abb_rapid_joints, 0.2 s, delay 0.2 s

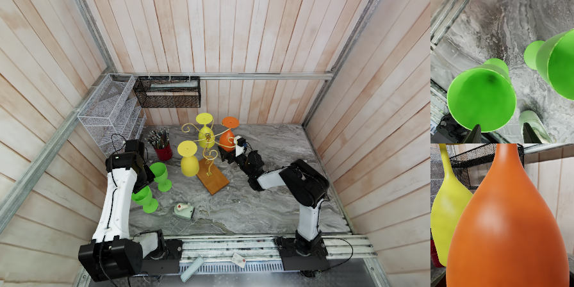R joints 35 113 49 71 0 5, 427 -3 200, 81 57 10, 58 -81 -9, 91. L joints 8 69 71 -82 -9 -34, 207 360 211, 16 18 -97, 68 -74 -3, 36. Camera -124 66 882, 63 -1 -78, -2 -100 0
T_ROB_R: MoveAbsJ [35.5,113.1,48.6,70.7,-0.2,4.7], vmax, fine, tool0;
T_ROB_R: g_MoveTo 90.7;
T_ROB_L: MoveAbsJ [7.6,68.5,71.2,-81.9,-9.0,-34.1], vmax, fine, tool0;
T_ROB_L: g_MoveTo 36.5;

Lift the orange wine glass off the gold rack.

T_ROB_R: MoveAbsJ [35.5,113.6,48.9,71.2,-0.8,5.5], vmax, fine, tool0;
T_ROB_R: g_MoveTo 74.5;
